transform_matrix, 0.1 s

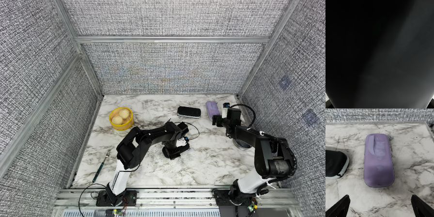R 443 -316 101, 79 -2 -61, -2 -100 0, 91. L 246 23 20, -2 3 -100, -92 -40 1, 92. Camera -123 68 887, 64 0 -77, 0 -100 0
right matrix: 0.615 -0.022 0.789 0.443 -0.011 -1.000 -0.019 -0.316 0.789 0.003 -0.615 0.101; gripper: 0.091
left matrix: 0.401 -0.916 -0.025 0.246 -0.915 -0.402 0.034 0.023 -0.041 0.009 -0.999 0.020; gripper: 0.092

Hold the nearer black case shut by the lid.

right matrix: 0.690 -0.104 0.717 0.427 -0.125 -0.992 -0.023 -0.314 0.713 -0.074 -0.697 0.084; gripper: 0.092
left matrix: 0.466 -0.885 -0.010 0.246 -0.883 -0.466 0.058 0.028 -0.056 -0.018 -0.998 0.060
